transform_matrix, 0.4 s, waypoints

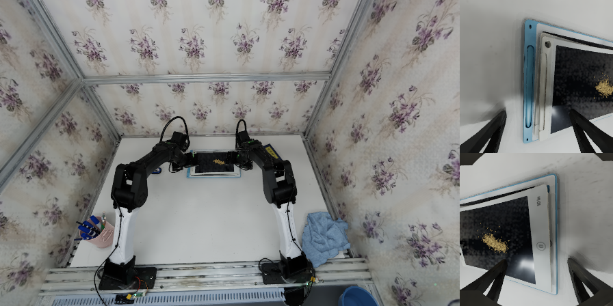R 505 -126 29, 29 29 -91, -5 -95 -31, 90. L 505 115 28, 28 -27 -92, 4 -96 29, 90. Camera -125 -70 894, 63 -3 -77, -3 -100 1
right matrix: 0.955 -0.053 0.292 0.505 -0.140 -0.948 0.286 -0.126 0.261 -0.314 -0.913 0.029; gripper: 0.090
left matrix: 0.959 0.038 0.282 0.505 0.117 -0.956 -0.270 0.115 0.260 0.292 -0.921 0.028; gripper: 0.090

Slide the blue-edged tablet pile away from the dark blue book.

right matrix: 0.954 -0.023 0.299 0.508 -0.128 -0.934 0.334 -0.098 0.272 -0.357 -0.894 0.031
left matrix: 0.956 0.002 0.293 0.511 0.105 -0.936 -0.336 0.083 0.274 0.352 -0.895 0.031
